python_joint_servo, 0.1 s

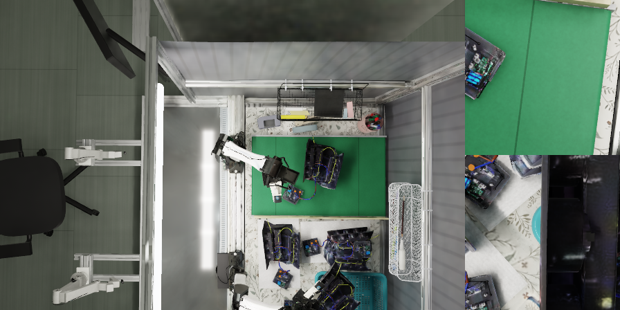R joints -9 90 112 -85 -12 -59, 335 -313 327, 44 17 -88, 75 -61 26, 3. L joints -24 73 85 -89 22 57, 174 160 269, 4 -42 -91, -99 -11 1, 24. Camera 19 247 1993, -2 3 -100, 100 0 -2
right.servo_j([-0.160, 1.574, 1.948, -1.488, -0.216, -1.024])
right.gripper.move(0.003)
left.servo_j([-0.424, 1.268, 1.477, -1.559, 0.376, 0.991])
left.gripper.move(0.024)

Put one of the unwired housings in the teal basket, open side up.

right.servo_j([-0.171, 1.653, 2.010, -1.399, -0.097, -0.873])
right.gripper.move(0.000)
